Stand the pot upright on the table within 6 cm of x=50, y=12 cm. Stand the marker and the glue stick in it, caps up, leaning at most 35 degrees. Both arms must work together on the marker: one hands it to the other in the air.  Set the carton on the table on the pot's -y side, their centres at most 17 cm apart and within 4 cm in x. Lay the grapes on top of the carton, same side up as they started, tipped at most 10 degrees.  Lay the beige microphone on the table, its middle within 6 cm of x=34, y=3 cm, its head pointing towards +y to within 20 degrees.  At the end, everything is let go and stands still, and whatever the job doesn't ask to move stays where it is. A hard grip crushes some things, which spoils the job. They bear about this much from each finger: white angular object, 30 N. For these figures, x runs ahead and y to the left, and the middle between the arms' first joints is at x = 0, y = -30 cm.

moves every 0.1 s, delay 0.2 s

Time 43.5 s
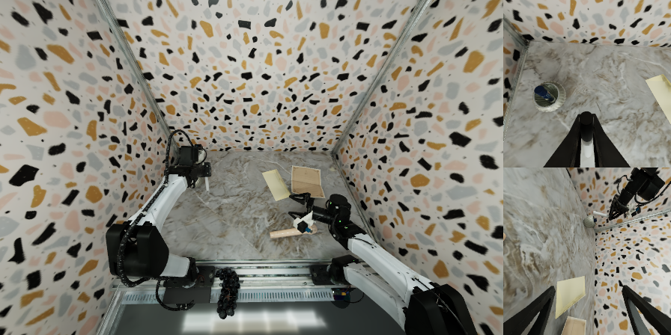C550 R544658327415528545492409542093 L443649372505571570600491501015

R512509492489505500500 L482489513511494504490
R508505492491503501500 L484490512510494504490
R508502493493503501500 L485492510509495504490
R509502495493504501500 L485494510509495504490
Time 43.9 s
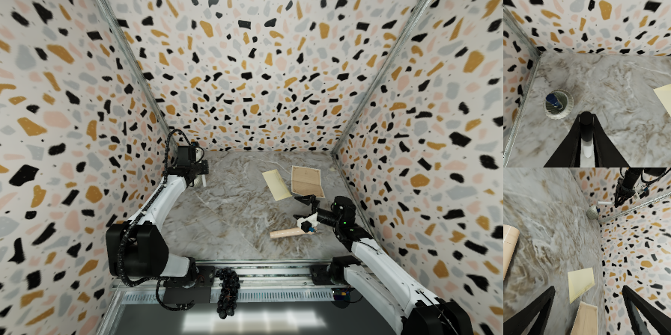C550 R549661325419534548495414551093 L438646375500566575600495505015

R509501495493504501500 L484495510508494503490
R508499495494504501500 L484495510508494503490
R507498496495503501500 L485495510508495503490
R504497497496502501500 L488496508507495502490
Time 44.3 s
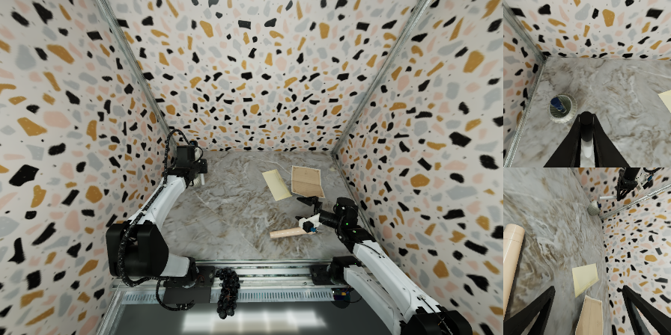C550 R552662325422536550497417556093 L436645377496563578600498506015

R502496498497501501500 L490497506506496502490
R501494498 L492498505505496501490
R501493499 L492498504505497501490
R501492500 L493498504505497501490
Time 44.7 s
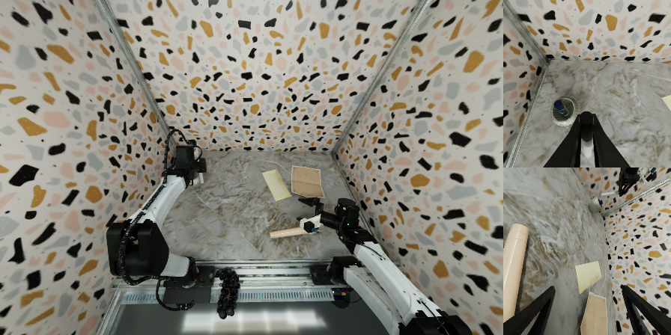C550 R554663324423538551499419559093 L435644378495561579600499508015

R500492500 L493498504504497501490
R499492500 L494497504504497501490
R499494500 L495494504504498501490
R499497499 L497496502503498500490
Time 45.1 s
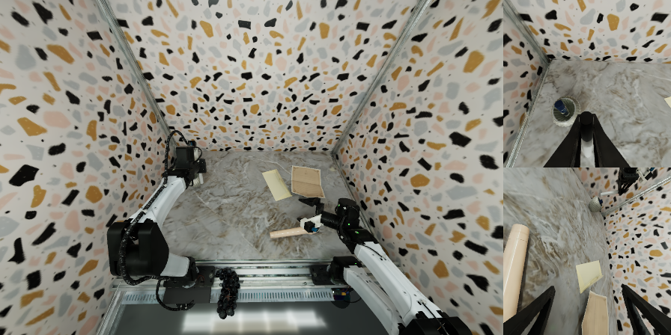C550 R554662324423539551499420559093 L434645378493560580600499509015

R499498499 L499498501
hold
hold
hold
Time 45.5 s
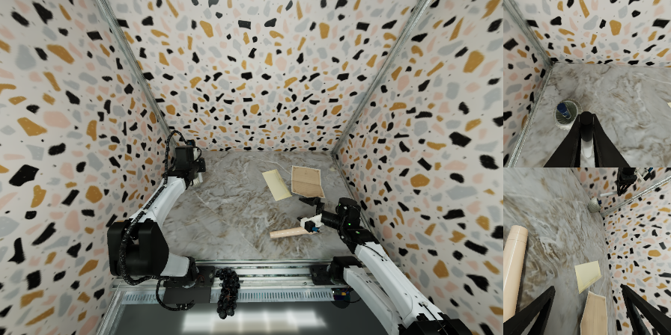C550 R554661324423538551499420559093 L433644379491558581599500511015

hold
hold
R512501497495506500500 L495496507504502500490
R524502495491512500500 L488492515509503501490
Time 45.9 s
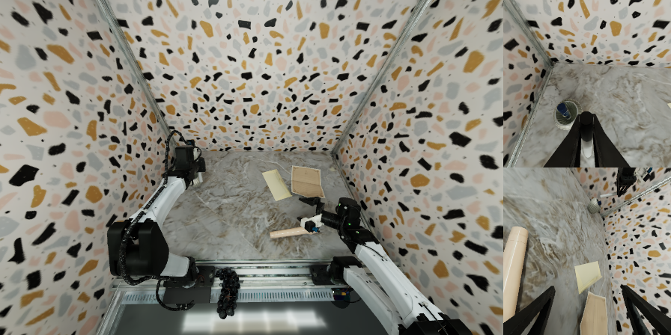C550 R554661324422538551500420559093 L432644379491557581599500511015

R534504491486517500500 L480491521512503501490
R536508487482518500500 L477494524512504501490
R535513483479518500500 L478496525512504502490
R533515481478517500500 L479495525512504502490
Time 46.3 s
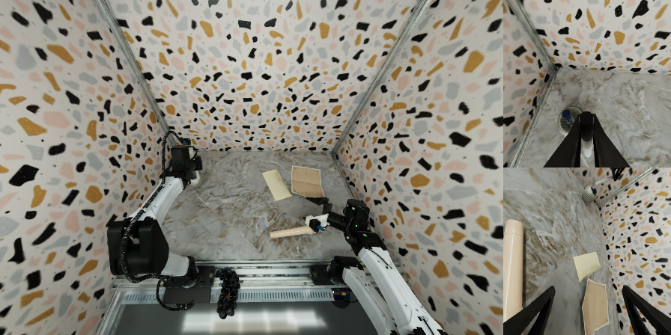C550 R562659324430540560509422562093 L427642383490551585599499513015

R531516478479517501500 L482496521510504502490
R530515477479517501500 L484497518509503502490
R530514476480518500500 L491504514508504502490
R529514476480518500500 L498510511507504502490
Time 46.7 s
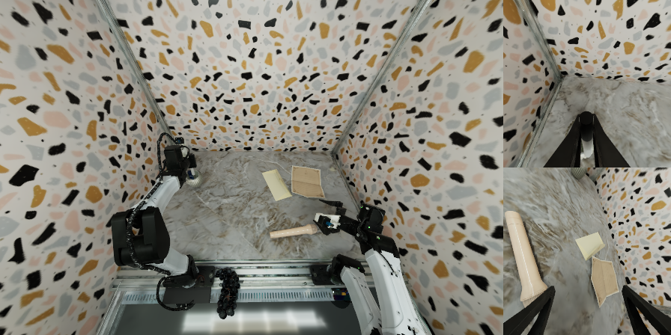C550 R575659321444550567525434571093 L418643389488544589599499514015

R529515475480518500500 L503522507505504502490
R529516473479518500500 L504528505504504501490
R529516472479518501500 L504530505503504501490
R528515471479518501500 L504529505504504501490
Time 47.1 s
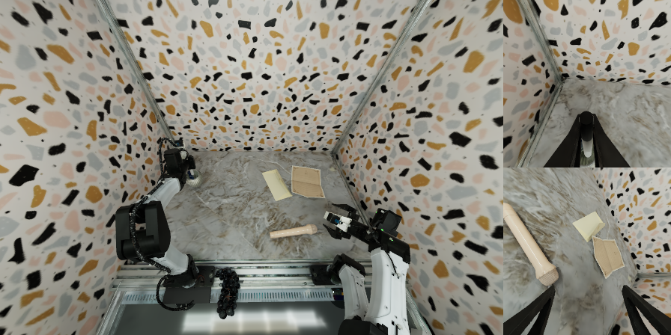C550 R586660316460559570543444571093 L416649390487540591599499514015

R527515469479518502500 L504528505504504501490
R525515468479518502500 L504528503504503502490
R525515466479518503500 L504526503503503501490
R523515464479517503500 L504523502502503501490
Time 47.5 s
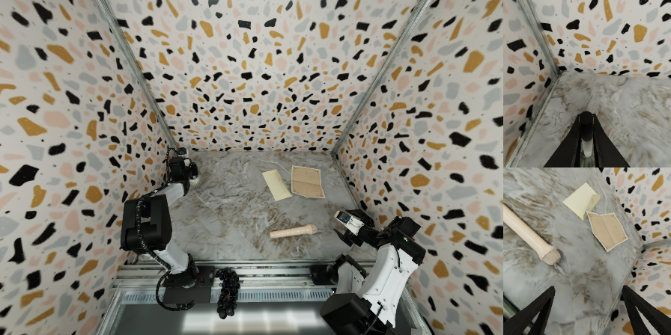C550 R598661310476569568561455566093 L416661390488541590599499514015

R523514462480518504500 L504512503502503501490
R522514461480517505500 L504503504502503501490
R520514459481517505500 L504497504503503501490
R518515458482516506500 L504497504502504501490
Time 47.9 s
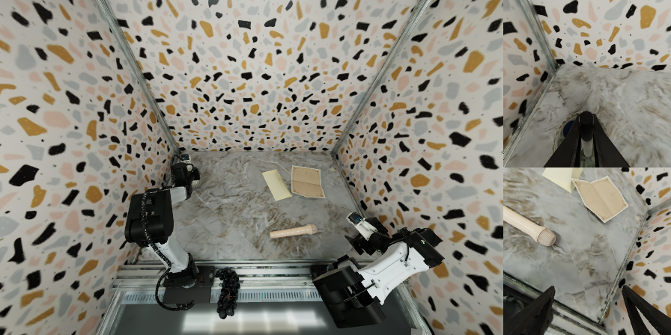C550 R609662301492578562577465554093 L416670389488542590599499514015

R516515457483516506500 L504499503501504501490
R514515457484516506500 L504500502501503501490
R512514456485515506500 L503500502
R511514456485515507500 L502500502
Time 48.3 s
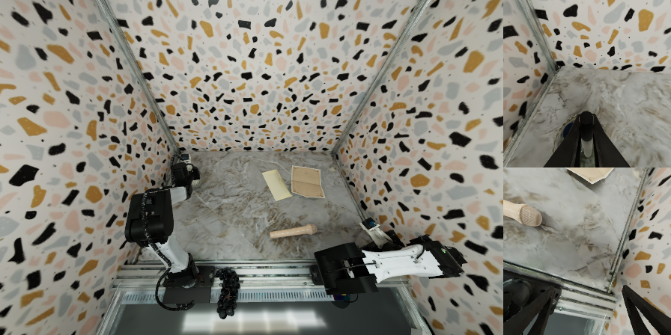C550 R619664289505586551589473537093 L416669390488540591599499513015

R510514456486515507500 L502501501500502500526
R509514456487514506500 L501501500500501500526
R509514455488514505500 L502493489500500500521
R509513454488514504500 L502487478
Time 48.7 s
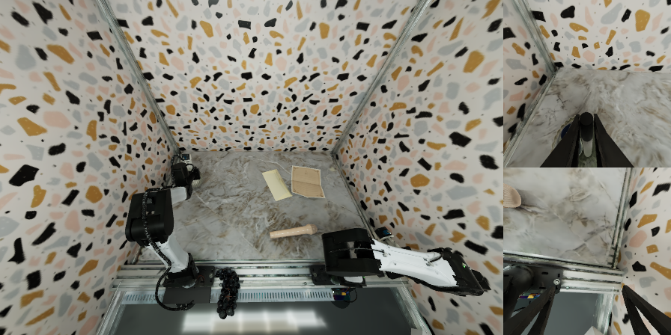C550 R626666276512591540596479518093 L417669390490539591599499511029

R509512455489513504500 L503480467
R508512455489513504500 L503469463
R508512455490513504500 L513470467500503502500
R507512454491513504500 L523481470497506503500
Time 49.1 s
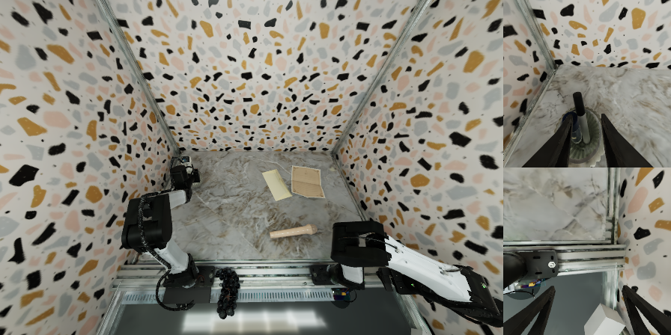C550 R631669263518594529598482499093 L418667384490540591599499511040

R506512454491513503500 L532495472493509504500
R506512454492512503500 L539503471491511504500
R505512455492512503500 L540505471491512505500
R506511455492512503500 L539504470492511505500
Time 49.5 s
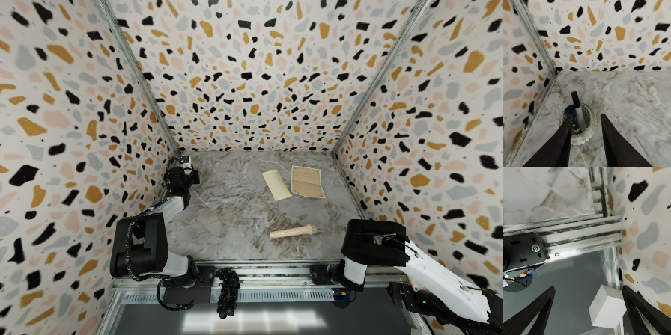C550 R635671249522596520597481482093 L424658377494537593600503505040

R505511455493511503500 L538504470492511505531
R505511454493512502500 L537506470492512505531
R504512454494513502500 L536508471491512505516
R504512455494513502500 L536511471491512506500
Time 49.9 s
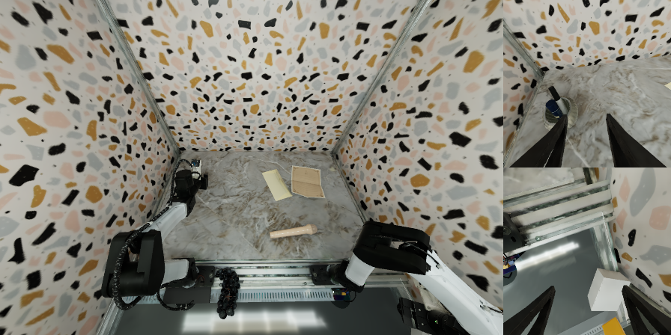C550 R638673235525596511593479469093 L438657369505541591599507491062

R504511455495513502500 L537513471490512506500
R504512454495513502500 L537515471490512505500
R503512454495513502500 L536516473490511505500
R503512455495513502500 L535516474490511505500
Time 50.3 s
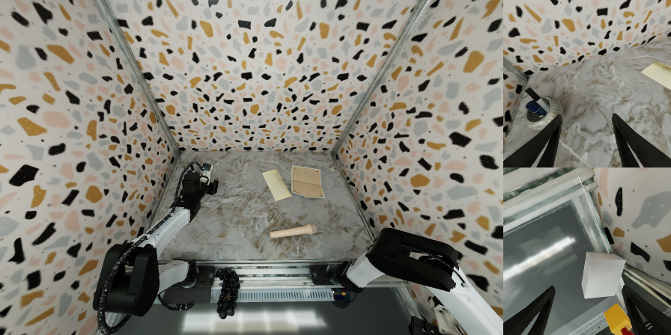C550 R641675221528596503587476457093 L451658363517546587596511475070

R502511460495512502500 L534516475490510505500
R501510465495510502500 L533515476490510506500
R498509478497507503500 L532513477491509506500
R496508488498504504500 L532510479491509506500
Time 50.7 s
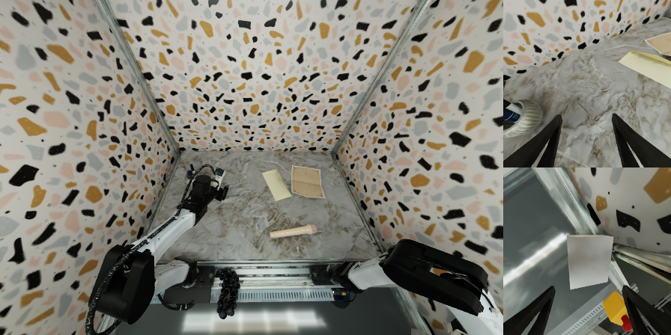C550 R644677208531595496580472447093 L465662357529553580591512460070

R495508495499502504500 L532508481492509506500
R494508498500501505500 L532507482492509506500
R494508498500500505500 L532506482493510506500
R494508499500500505500 L532507481493510506500
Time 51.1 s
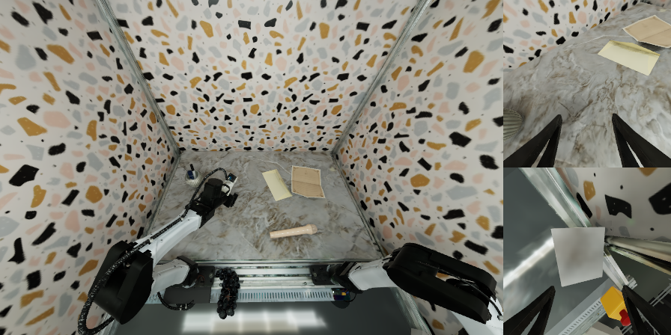C550 R645677204532595492577470444093 L478665350537560571583512446070

R494507500500500504500 L532506481493510506500
R495505500 L533506481493510506500
R497504501 L532505481493510506500
R498503502 L532505481494510506500
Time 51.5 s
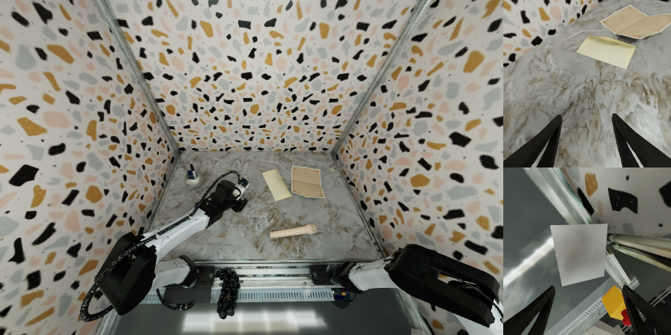C550 R644678203529595492577471443093 L491668344545565561574511434070

R498503502 L531506480494510506500
R498503503 L532506479494510506500
R499503503 L532506479494510506500
R499502503 L533505479494510506500
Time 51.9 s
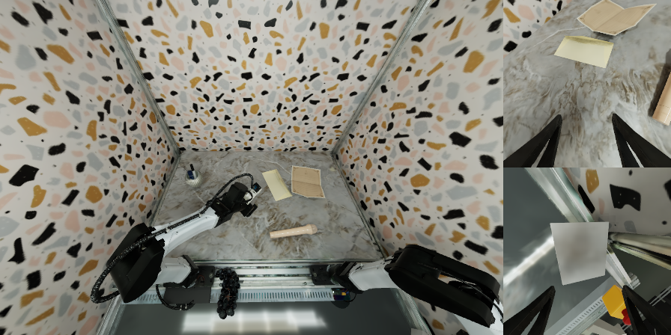C550 R644678203528596491577472443093 L503670338550570551564510424070

R499502503 L533506479493510506500
R499502502 L533506478493511506500
R499502502 L532507477493511506500
L532507476493511506500
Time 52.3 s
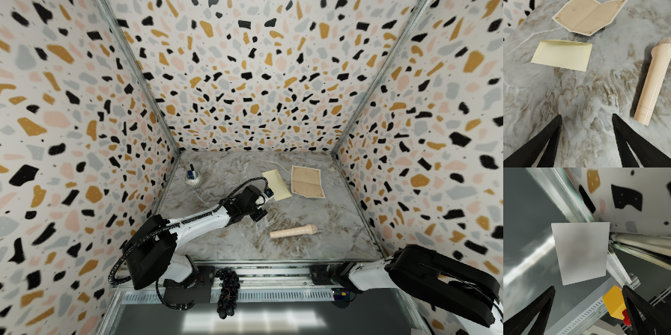C550 R644679203528596491578472443093 L516672332553574542553509416070

L532507475493511506500
L532507475494511506500
L532507474494511506500
L531507474494512506500
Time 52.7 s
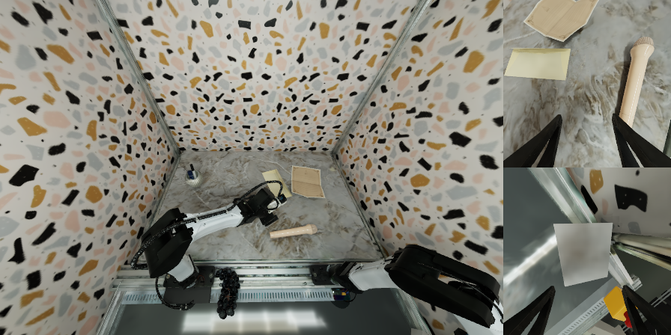C550 R643679203527596492578473444093 L528675326555577531542507409070

L531507474494512506500
L529507475494511506500
L518506481495508505500
L514505482495507505500
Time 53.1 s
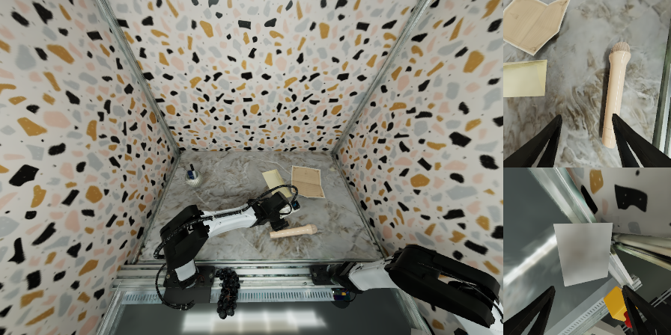C550 R643679203527596492578473444093 L541677319556580521529505404070

L511505484495506505500
L513503485496506505500
L511503484496506505500
L505503487496504505500
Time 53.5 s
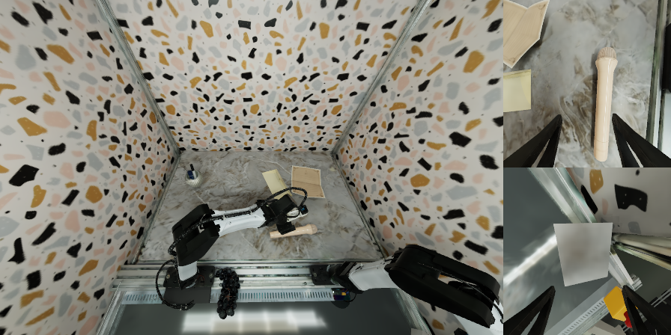C550 R643679203527596492578473443093 L548679315557581515522502402070

L502503489496503505500
L502503490497502504500
L503503490497503504500
L504502489497503504500
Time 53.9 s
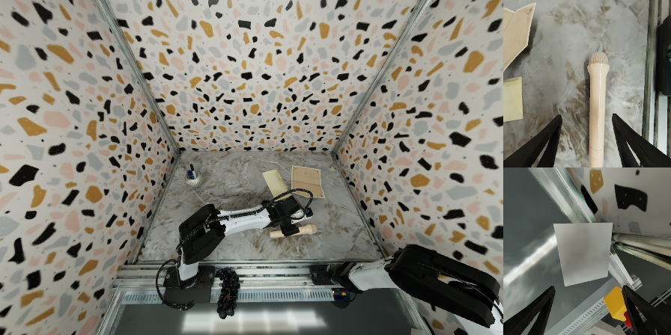C550 R643679203527596492578473443093 L551679313557582511518501402070

L504501490497503504500
L503501490497503504500
L500501491497502504500
L498502493497501504500
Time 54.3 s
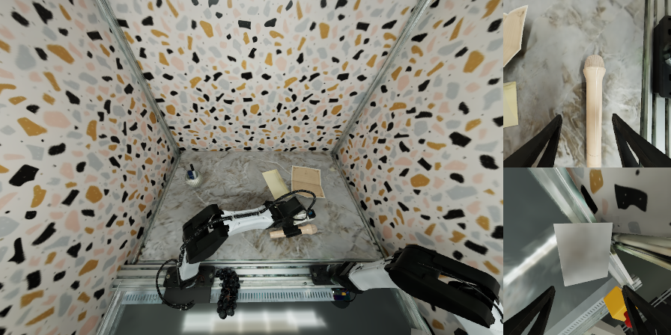C550 R643679203527596492578473443093 L554680311557582509515501401070

L496502494498501504500
L496501494498501504500
L496501495498501504500
L496501495498500504500
L497501495498500504500
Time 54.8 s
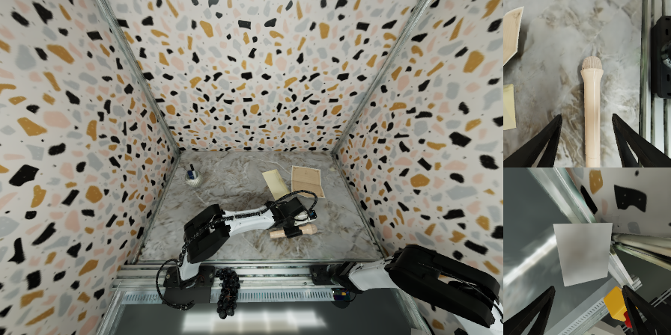C550 R643679203528596492578473443093 L555680311556582508514500401070

L496502496498500503500
L497502498
L498502499
L499500500
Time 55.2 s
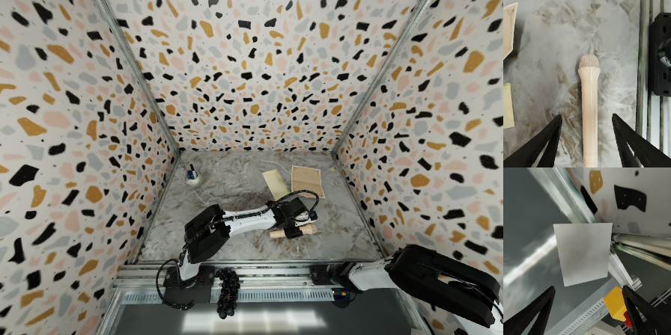C550 R643679203528596492578473443093 L554680309554584507513499401070

hold
hold
hold
R500504500501498499500 L508505500501500499500
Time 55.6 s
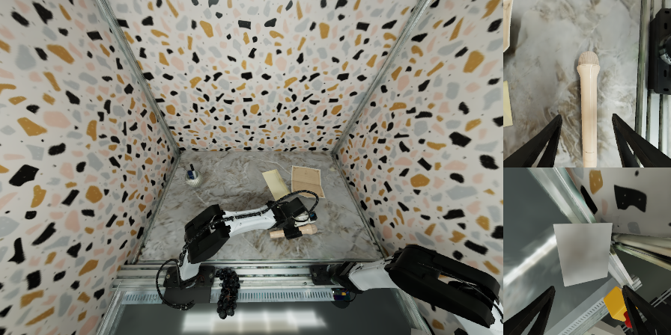C550 R643679203528596492578473443093 L553680309553584506513499401070

R499508500503496498500 L515510499501501498500
R499516501503497498500 L517519499
R499522501503497499500 L516524501501501497500
R502524502502498500500 L514526503502500497500
R503521499 L513526503502500497500
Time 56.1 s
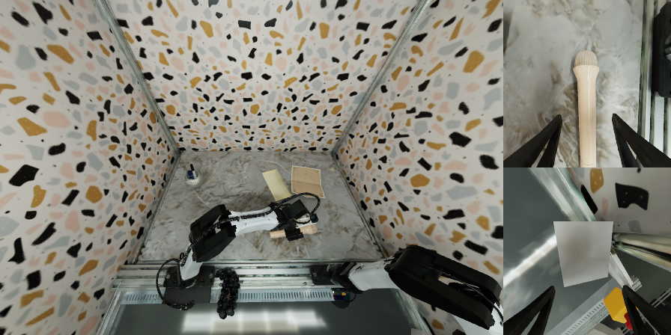C550 R643681203530595493578472444093 L556685308552585505512498401070

R507514495501499501500 L509525501
R510511493 L506523500501500499500
R512508493503499503500 L502515500
R513502490502500504500 L500510500
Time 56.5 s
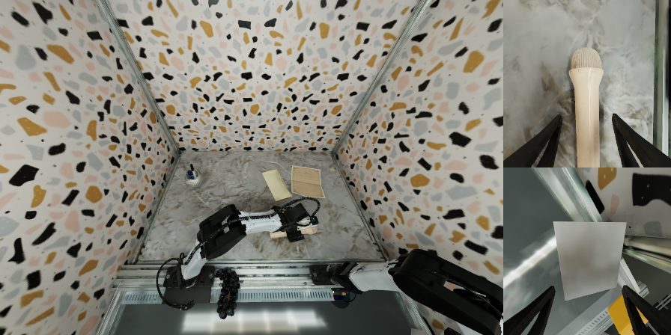C550 R643687203529596496579473445093 L559693309553585505512498401070

R513500491504500507500 L499506500
R509504496507500511500 L499505500
R503511500509501515500 L498506499
R498517503510501517500 L498506499
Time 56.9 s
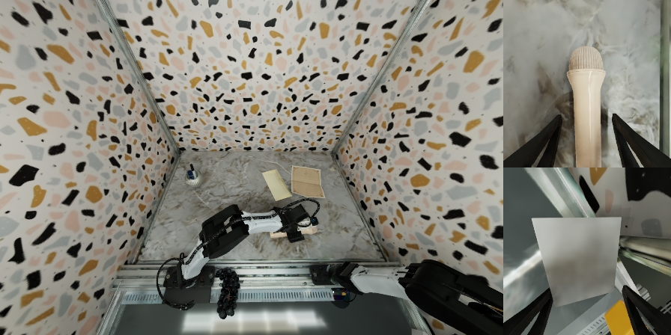C550 R647688200527596499580477445093 L560695309554584505512498401070

R495519505508501514500 L497506499500499500495
R493520506505501511500 L498504499500499500495
R493513505503501508500 L499502500501499500492
R495508504502501506500 L500500501501500500492
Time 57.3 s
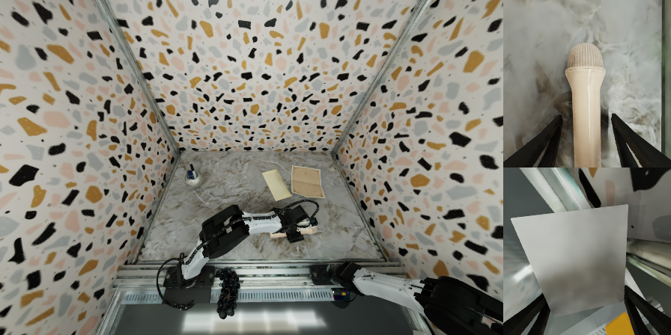C550 R648693199518598506582489444093 L560696309554584505512498401067

R496507505502501505500 L500500501501500500492
R496507505502500505500 L499500501500500500492
R496507505502500505500 L499488501500500500492
R496507505502500505500 L499476501500500500492
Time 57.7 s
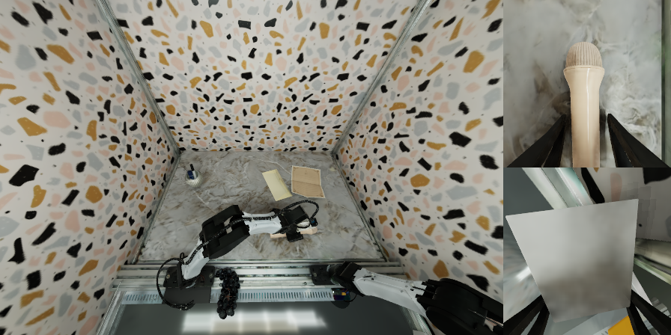C550 R648694199516598506582490443093 L560696308554584505512498401055

R496505504502500505495 L491470506500494501492
R496503503501500503495 L486463512500488501492
R497500502501501502492 L479460519501481499492
R498499501500501501492 L473462522501476498492
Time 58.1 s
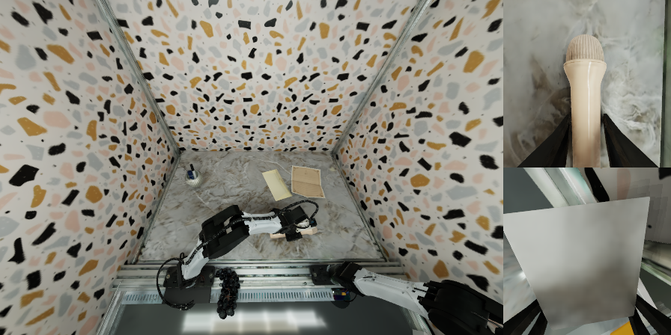C550 R647695200513599507582493443091 L558696308551586505514498401044

R495497507501508501492 L466470525501473498495
R492494514502515501495 L462477527501471499495
R487491522502521502495 L462479527501471499506
R482489529502524502506 L463478526502470498500
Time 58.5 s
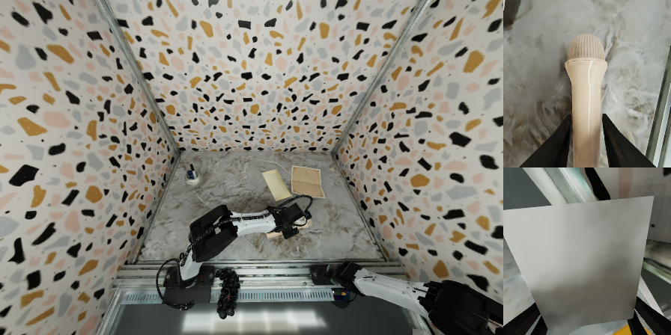C550 R647695200512599507580494441087 L550690312549586515534498406043

R486489532501525501500 L464476526503470497500
R491489531500525499500 L463476525503470497500
R497490530499525498500 L462477525503470497500
R499492529499525498500 L461479525503469498500
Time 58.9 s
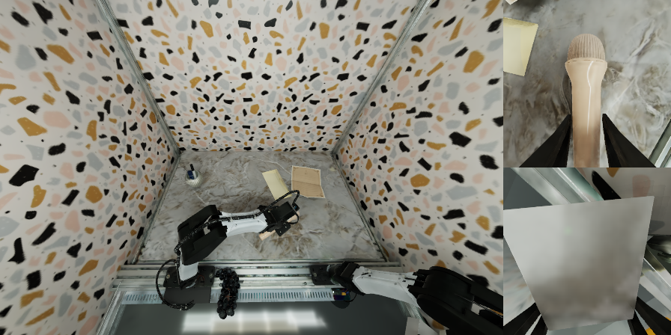C550 R641694210509599508566500425087 L539688318542587528558498418043

R500494528499526497500 L458481524503469499500
R501495528498526497500 L457483523503469499500
R501495528498527497500 L454484522503469500500
R502495527498527497500 L453485521503469500500
